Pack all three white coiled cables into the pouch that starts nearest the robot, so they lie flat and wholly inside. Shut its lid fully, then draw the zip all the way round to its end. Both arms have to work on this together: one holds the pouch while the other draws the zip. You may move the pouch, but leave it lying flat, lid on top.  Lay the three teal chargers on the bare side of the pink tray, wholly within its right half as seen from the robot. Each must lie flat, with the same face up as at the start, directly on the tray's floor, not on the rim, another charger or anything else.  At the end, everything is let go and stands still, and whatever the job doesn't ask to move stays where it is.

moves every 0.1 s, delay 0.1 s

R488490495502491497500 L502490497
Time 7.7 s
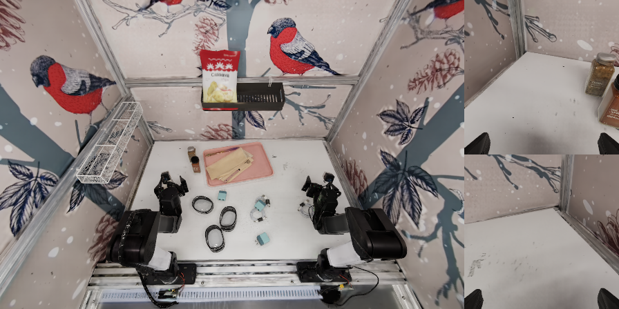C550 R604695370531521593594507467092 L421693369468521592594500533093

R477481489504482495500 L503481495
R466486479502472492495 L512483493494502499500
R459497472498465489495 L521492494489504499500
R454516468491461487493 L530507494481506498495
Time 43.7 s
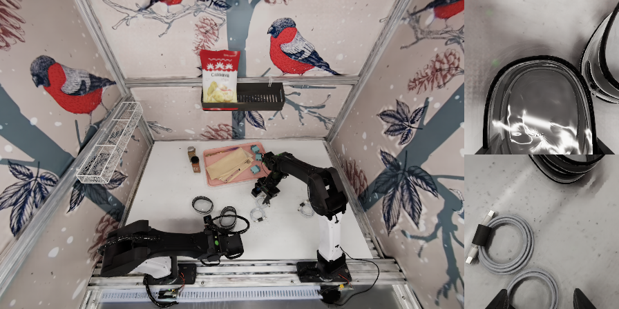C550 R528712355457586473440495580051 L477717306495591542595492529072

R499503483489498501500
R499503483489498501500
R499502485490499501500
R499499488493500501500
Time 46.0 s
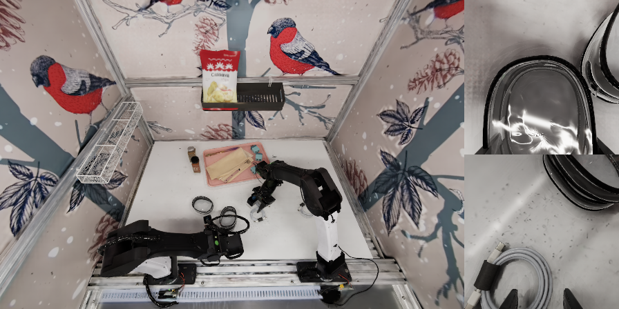C550 R522719345458583463436502577034 L477717306495591542595492529072

R499509501
R499511500
R499512499
R500514498499502500500
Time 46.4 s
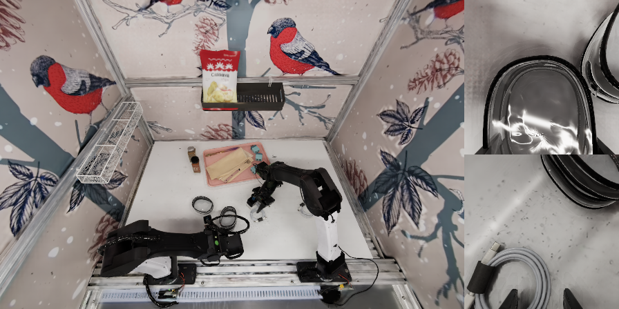C550 R522721345457583464436500577034 L477717306495591542595492529072

R500512499
R500510499
R500507500499502500495
R500506500499502500495
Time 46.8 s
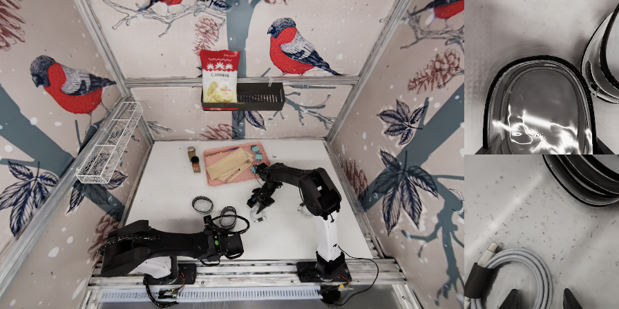C550 R522722345457583464436500577033 L477717306495591542595492529072

R500506499499502500492
R500506499499502500492
R500506499499501499492
R501506500499501499492
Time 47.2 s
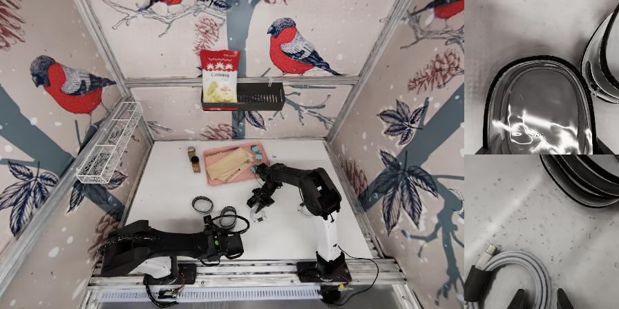C550 R522722345455582464437500578023 L477717306495591542595492529072

R502506500500500498492
R503506500500500498492
R503505500500499498493
R503505501500499498494
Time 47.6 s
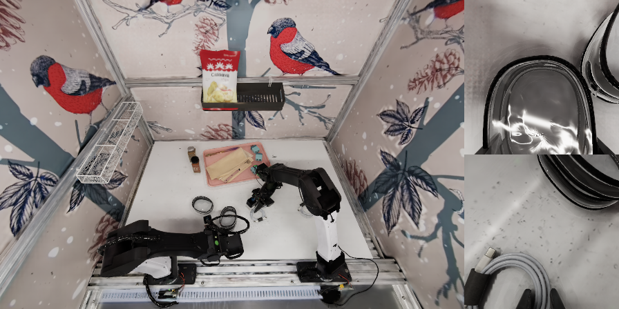C550 R521722345455581464438500579012 L477717306495591542595492529072

R503505501501499498495
R503505502501499498495
R503505502501499498495
R503505502501499498495
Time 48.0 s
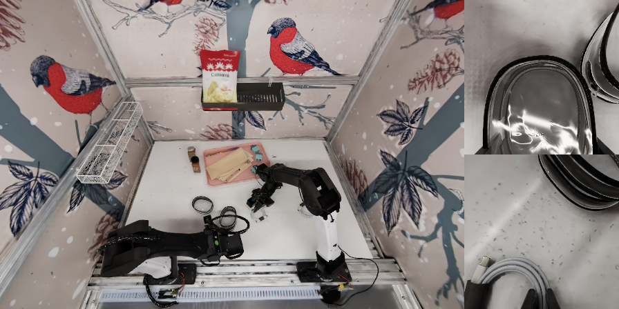C550 R521722345454581463438501579007 L477717306495591542595492529072

R503505502501499498506
R502487503503500499500 L497493499500500502500
R501470505505500500500 L494487498499500504500
R511458508507504501500 L497473499500500502500
R520446510508509503500 L505461501
